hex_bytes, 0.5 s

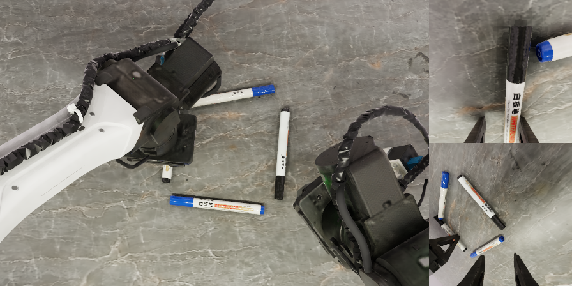R 126 650 70, -22 92 32, 59 38 -71, 32. L -76 737 158, 1 100 1, 99 -1 -11, 34. Camera 751, 0 98 22, 100 0 0

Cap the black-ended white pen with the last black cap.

8027F4800809802800A518047BD6168057F98009ED
